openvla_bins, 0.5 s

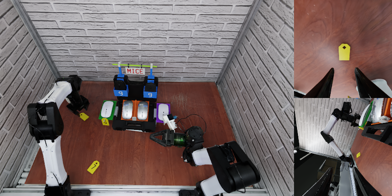R 27 178 753, -99 -10 3, -1 37 93, 48. L -385 82 975, -1 63 78, 59 -62 52, 52. Camera 881, 2 -63 -77

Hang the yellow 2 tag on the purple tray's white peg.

128 128 128 128 128 128 133 128 128 128 128 128 128 143
